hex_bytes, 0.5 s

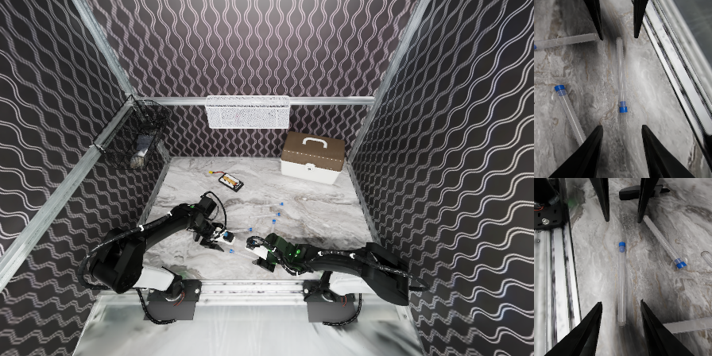R -38 833 255, -66 72 21, 30 0 95, 49. L -181 823 302, 52 83 -20, -35 0 -94, 50. Camera 891, 0 78 63, 100 0 0

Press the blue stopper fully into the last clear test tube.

98580969580180680A7609217F86548047FD805748
